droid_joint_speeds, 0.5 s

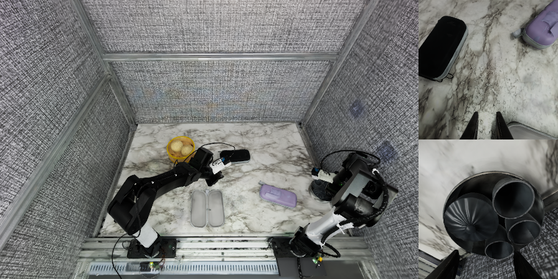R joints -42 100 68 -56 3 -92, 228 -520 77, 0 -6 -100, 76 -65 4, 60. L joints -37 94 55 -11 20 22, 295 9 117, 27 -64 -72, -92 -39 0, 20. Camera -125 60 905, 63 0 -77, 0 -100 -1

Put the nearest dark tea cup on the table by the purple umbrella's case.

[0.01, -0.01, 0.00, -0.01, 0.00, -0.01, 0.36, 0.04, -0.25, -0.19, -0.01, -0.26, -0.27, 0.79]
